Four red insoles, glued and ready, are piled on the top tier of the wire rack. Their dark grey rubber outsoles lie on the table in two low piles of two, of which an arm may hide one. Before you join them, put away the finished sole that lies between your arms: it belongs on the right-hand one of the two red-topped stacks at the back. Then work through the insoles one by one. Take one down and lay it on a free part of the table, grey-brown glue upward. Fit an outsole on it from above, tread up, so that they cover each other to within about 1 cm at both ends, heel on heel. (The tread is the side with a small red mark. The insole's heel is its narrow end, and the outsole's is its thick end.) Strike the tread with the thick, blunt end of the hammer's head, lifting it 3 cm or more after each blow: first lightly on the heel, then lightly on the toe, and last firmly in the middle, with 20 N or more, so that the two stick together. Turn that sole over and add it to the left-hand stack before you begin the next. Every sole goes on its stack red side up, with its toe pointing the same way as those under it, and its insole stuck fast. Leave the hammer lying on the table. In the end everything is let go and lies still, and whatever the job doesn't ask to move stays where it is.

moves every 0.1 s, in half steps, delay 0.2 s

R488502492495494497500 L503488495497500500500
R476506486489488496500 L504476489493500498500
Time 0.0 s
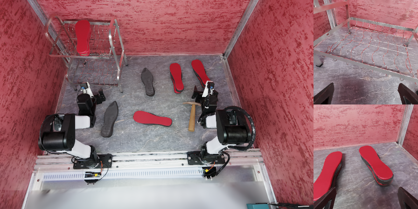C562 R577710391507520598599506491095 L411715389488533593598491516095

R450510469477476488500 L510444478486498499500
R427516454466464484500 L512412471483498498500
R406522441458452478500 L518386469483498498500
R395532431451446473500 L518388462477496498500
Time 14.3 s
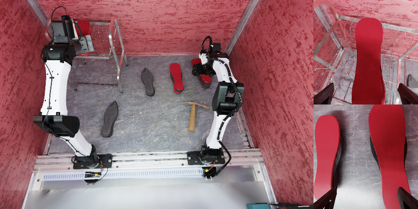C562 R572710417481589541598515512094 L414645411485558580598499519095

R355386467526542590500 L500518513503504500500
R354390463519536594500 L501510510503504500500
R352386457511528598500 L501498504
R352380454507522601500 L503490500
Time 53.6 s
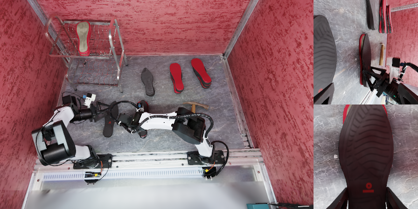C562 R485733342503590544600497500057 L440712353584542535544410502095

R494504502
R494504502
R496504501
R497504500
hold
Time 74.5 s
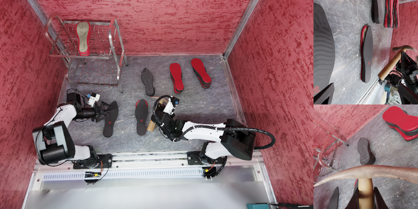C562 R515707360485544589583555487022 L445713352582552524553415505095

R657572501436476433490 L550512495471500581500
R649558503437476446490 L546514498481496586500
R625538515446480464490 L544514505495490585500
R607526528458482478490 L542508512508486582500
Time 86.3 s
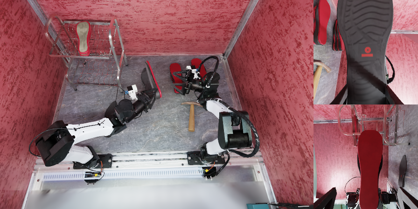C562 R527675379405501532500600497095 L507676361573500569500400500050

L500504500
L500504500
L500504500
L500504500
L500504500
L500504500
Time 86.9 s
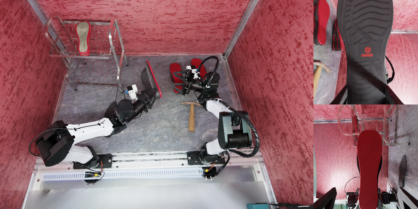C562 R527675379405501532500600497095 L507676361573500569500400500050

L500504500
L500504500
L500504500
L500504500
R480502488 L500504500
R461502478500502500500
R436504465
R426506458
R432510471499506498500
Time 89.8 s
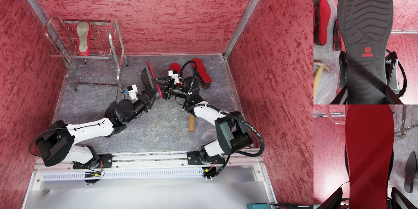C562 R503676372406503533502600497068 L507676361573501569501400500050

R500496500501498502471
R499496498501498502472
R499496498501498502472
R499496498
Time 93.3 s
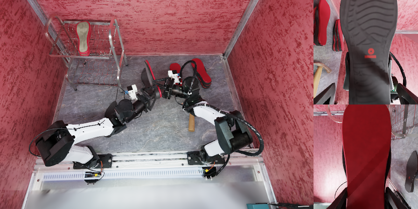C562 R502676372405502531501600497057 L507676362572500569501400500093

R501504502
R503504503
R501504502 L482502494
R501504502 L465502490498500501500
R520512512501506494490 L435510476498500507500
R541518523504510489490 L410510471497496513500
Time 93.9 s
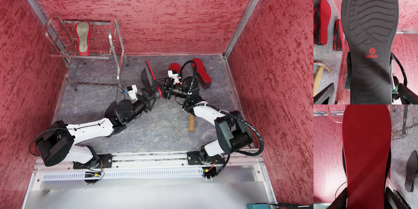C562 R502676372405502531501600497057 L506678361573502569502400501094

R572550555510528465490 L381484482508484535500
R594580581517544442490 L365462498518472558500
R594596591517546421490 L358446514521464581500
R593602592517544405490 L360444526518460597500
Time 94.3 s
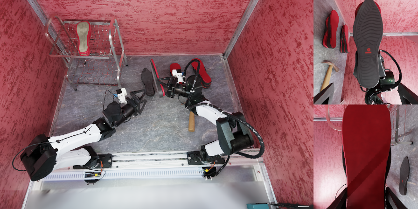C562 R509679377409509540509600499057 L491676357569505572508400499094

R590602586511532394490 L358452533509460610500
R589610582503524388490 L352470532499460618500
R593624576493512383490 L346474527490466623500
R595632567484504381490 L346474525486470624500
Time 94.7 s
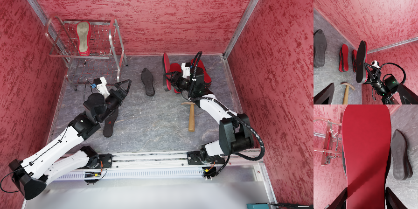C562 R521685392429535561548587506057 L470659362550516585544411491094

R593624561476494381490 L344470529476476621500
R589610556472486385490 L345466530469480619500
R579596557474482397490 L351462546465486608500
R571590553473480408490 L360460557463490599500
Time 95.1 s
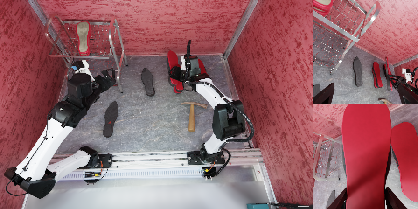C562 R532696407459566563587550504057 L447647369519537591584446505094

R557592546477482428490 L385472578465496576500
R543594542482486444490 L408480593468500558500
R533604514482492463490 L438494588477504538500
R526606497484496477490 L461500582485506523500
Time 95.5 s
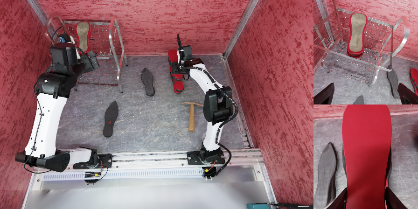C562 R539704419484581557599513511057 L426638383491551585597486518094

R519592489486498486490 L480502554492506512500
R514582488488500492490 L487492537498504507500
R514580483485502494490 L491488518
R515582474481502493490 L492486506
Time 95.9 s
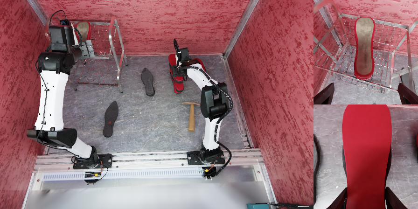C562 R541713420490584553599502514057 L419638398486557581598498518094

R515574474482504494490 L493490501
R515566480484504493490 L492492499
R513558484485504494490 L492496499
R511554485486504496490 L492496499
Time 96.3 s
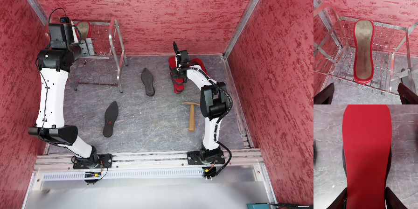C562 R542717419491586551599501515057 L419637399487556582599499517094

R510552487486502496490 L494496499
R510550487486502496490 L496496501
R510544487489502496490 L497498500
R510530487492502496490
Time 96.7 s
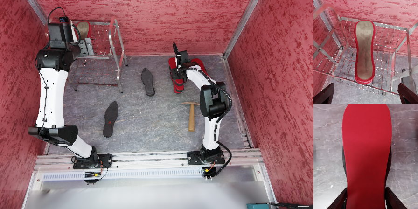C562 R542719419492586550599501514057 L419637399487556582599499517094

R508514491
R504500499
hold
hold
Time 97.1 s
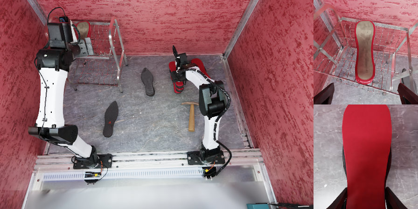C562 R543724417494588546599500514057 L419637399486556582599500517094

R503500500500502500539 L496504511
R502500499500502500539 L495508522
R499482498498500501529 L491520542
R499462498 L488526557503502500500
R501424489500502503500 L489528561507502499500
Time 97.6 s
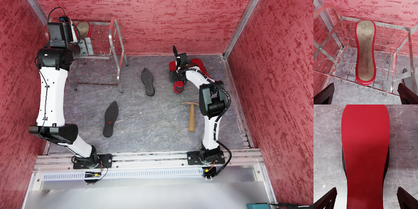C562 R544724417494588546599499513094 L418638400486557581598500517094

R502390480503506503500 L493526560509504498500
R514402423503512503500 L500528552509504498500
R527416373503520503500 L503528547507504499500
R538450327498524501500 L504532539506504498500
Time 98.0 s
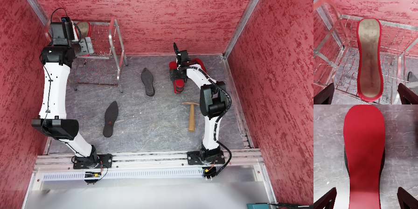C562 R544717416495589546599499512094 L414644408484558580598501519094

R537476320497526500500 L504532533506504498500
R536492324498528501500 L503530526503504497500
R537498329500528500500 L504524520
R539496337503528500500 L506510516
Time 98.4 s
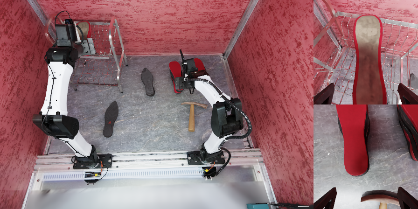C562 R551709391501589546600499501094 L414650412485558580598501518094

R538494346503528500500 L506506513
R533496368503524500500 L506502510
R530500383502522499500 L505502509
R523504413499516498500 L505504509
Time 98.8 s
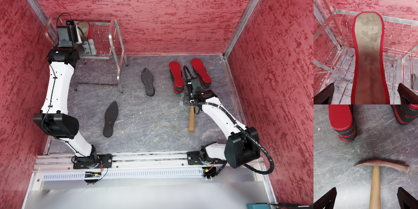C562 R557708365506587548599500489094 L414651413485558580598501518094

R522508432496514498500 L505502506
R515508459496510498500 L503498503
R511510473495506497500
R506508482
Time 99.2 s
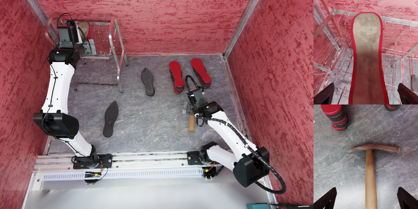C562 R559707353508586550598501482094 L414652414486557581599500517094

R506506485
R504506486
R504504486
R504504489
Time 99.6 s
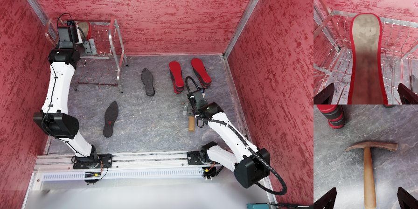C562 R560708352510587549598500480094 L415652415486557581599500517094

R502502493
R502500496
hold
hold
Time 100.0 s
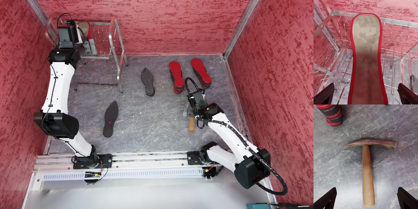C562 R561708350510587548598499480094 L415652415486557581599500517095

hold
hold
hold
L502498499500500500460
L502498499500500500460
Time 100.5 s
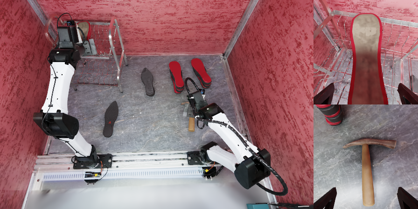C562 R561708350511587548598499480094 L415652415486557581599500517095

L502498499500500500460
L502498499500500500477
L502498499500500500484
L502498499500500500486
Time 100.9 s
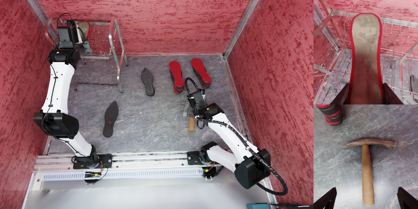C562 R561708350511587548598499480094 L415652415487557581599500517049

L502498499500500500486
L502498499500500500486
L500492497
L500484497
L502472490
L503458487
L509456461503502500490
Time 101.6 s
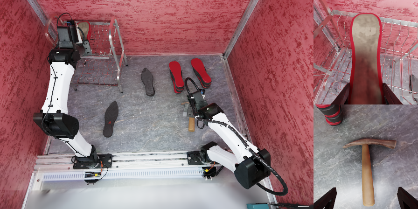C562 R561708350511587548598499480094 L415651414487557581599500516048

L516460437503504500490
L523478390500510500490
L530476352503514500490
L539474332506520501490
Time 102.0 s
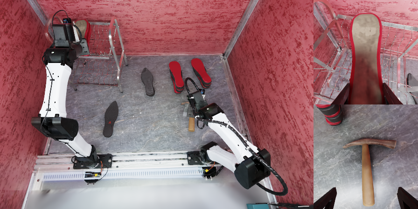C562 R561708350511587548598499480094 L415646408487557581599500516048

L546472334510522502490
L563488351508526501490
L577510365503528500490
L589526389500528500490
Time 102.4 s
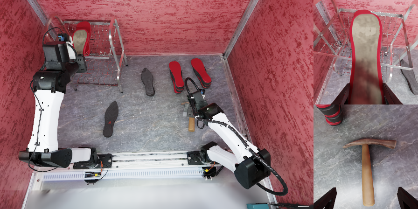C562 R561708350511587548598499480094 L420642381493553584600500508048

L592532405497526500490
L588538424497520500490
L581540438496514498490
L574548446493506495490
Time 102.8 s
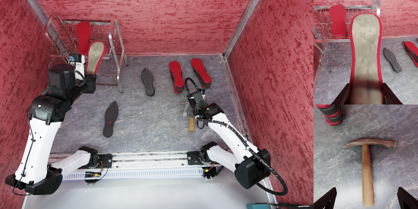C562 R561708350511587548598499480094 L437644361512552585599500486048

L573552450492500494490
L572566452488490492490
L573580457485480492490
L568604469484468493490
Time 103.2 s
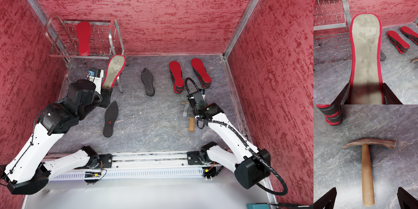C562 R561708350511587548598499480094 L454652350524555580596499472048

L564622480483458496490
L555638488490454498490
L551642489497456497490
L542640491508460494490
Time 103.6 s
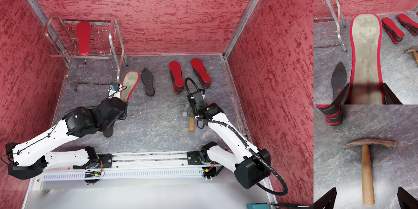C562 R561708350511587548598499480094 L469669342520564574597497477048

L545632494514464488490
L547632497518468487490
L550634497519472489490
L546624498521478490490
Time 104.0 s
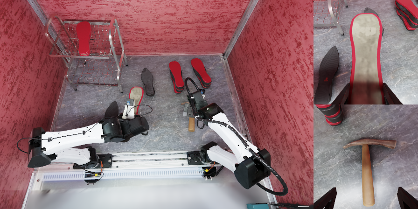C562 R561708350511587548598499480094 L476696338506567574599502490048

L541614499522482489490
L528594503521484488490
L518578506519488489490
L508562509516490492490
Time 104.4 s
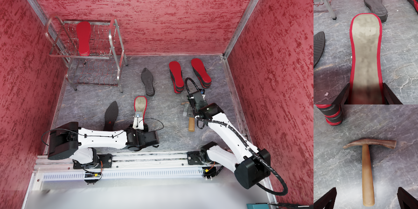C562 R561708350511587548598499480094 L483719336500565576600503497048

L499554508515492496490
L498540507513494497490
L494530505511496501490
L491520505511496504490
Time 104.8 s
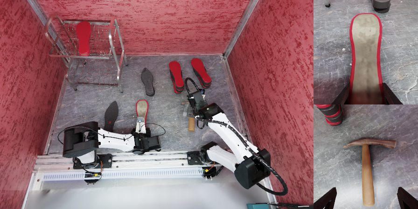C562 R561708350511587548598499480094 L485731336500563578600500500048

L485518504511496507490
L483512504509496508490
L481508503509498508490
L481504503509498508490
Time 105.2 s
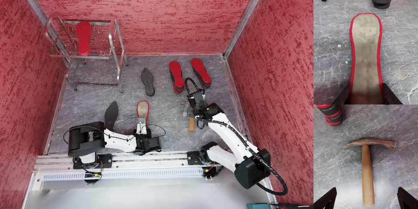C562 R561708350511587548598499480094 L486734336501562578600498501048

L481504503509498508490
L481502503508498509490
L481502503509498511490
L483502501508498509490
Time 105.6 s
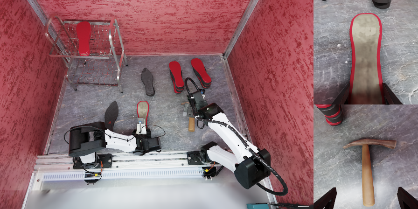C562 R561708350511587548598499480094 L486735336501562579600497501048

L486502502506498508490
L487502500502498506490
L493500501
hold
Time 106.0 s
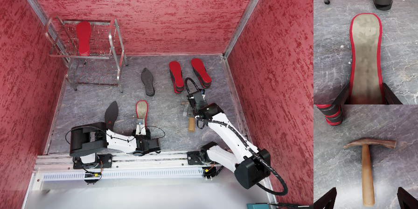C562 R561708350511587548598499480094 L484735336499559581600500501048

hold
hold
hold
hold
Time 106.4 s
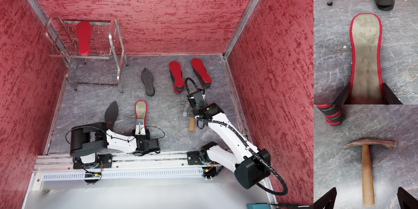C562 R561708350511587548598499480094 L483735336498559581600501502048

hold
L503500500500500500540
L503500500500500500540
L503500500499500498535
L504498499500500497510
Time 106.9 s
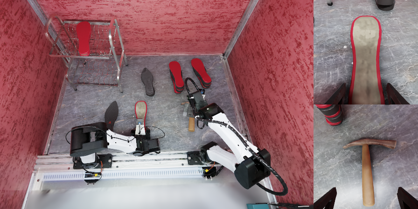C562 R561708350511587548598499480094 L483735336498559581600502502073

L504498499500500497505
L504498499
L503498500
L503498500
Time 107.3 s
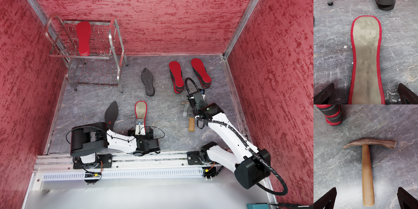C562 R561708350511587548598499480094 L483735336497559581600502502094

L502480499
L500462497498500501500
L493434485494500505500
L487412475490500506500
L449420485475496513500
L412442501457492523500
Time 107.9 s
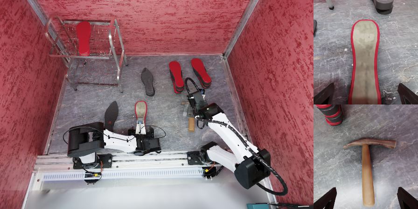C562 R561708350511587548598499480094 L484729336497559581600502502094

L382470515447492526500
L376486520441496526500
L386492517442508518500
L394496513445516509500
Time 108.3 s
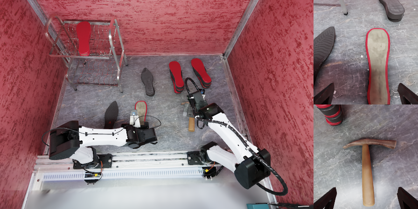C562 R561708350511587548598499480094 L474718338490570571599506508094

L398498512452524501500
L404500510456528495500
L414500509465532490500
L424498512473534486500
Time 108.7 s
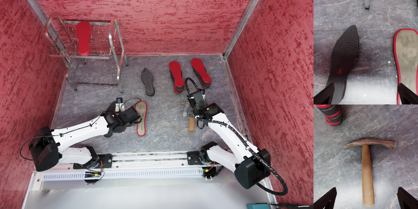C562 R561708350511587548598499480094 L455714345487583554599509510094

L441500508481536487500
L455500506486534486500
L477504501491532489500
L489504499494526490500
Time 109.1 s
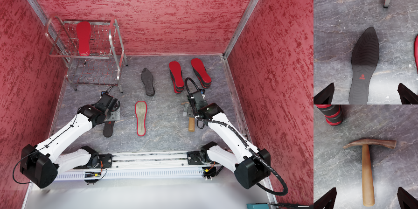C562 R561708350511587548598499480094 L438712349493589545600505506095

L505504496497522490500
L512504495499518490500
L512504495501514492500
L512502495502510493500
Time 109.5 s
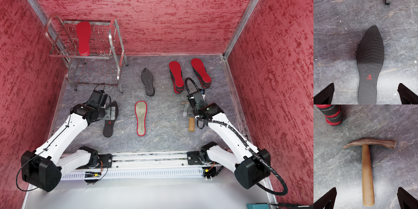C562 R561708350511587548598499480094 L434712349498591542600503498095

L509500498502508493500
L509500498502506493500
L508500501502504493500
L507500502503504495500
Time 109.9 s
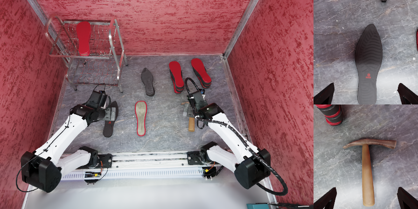C562 R561708350511587548598499480094 L435712349501591541600502495095

L504500505
L501498504
L501498504
hold
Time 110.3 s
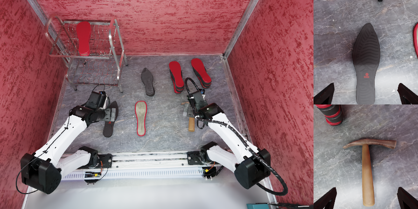C562 R561708350511587548598499480094 L436713348504591542600499493095

hold
hold
hold
hold
